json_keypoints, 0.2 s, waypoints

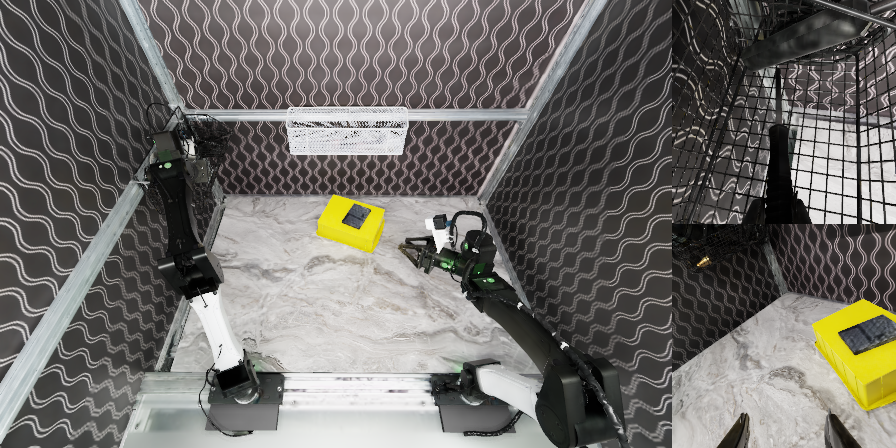R 318 -135 257, 55 81 -20, 73 -59 -35, 44. L 558 510 316, 74 24 -62, 21 -97 -13, 15. Camera -125 58 902, 62 1 -78, 1 -100 0
{"right": {"points": [251.7, -231.6, 280.5, 295.0, -115.9, 268.0, 341.5, -153.3, 245.7]}, "left": {"points": [468.2, 481.2, 391.2, 561.2, 492.8, 314.2, 553.9, 527.1, 318.7]}}

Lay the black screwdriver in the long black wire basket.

{"right": {"points": [251.3, -231.0, 280.2, 295.2, -115.4, 268.3, 342.0, -153.5, 245.4]}, "left": {"points": [463.6, 481.3, 386.3, 550.9, 495.5, 303.7, 544.0, 526.2, 307.7]}}
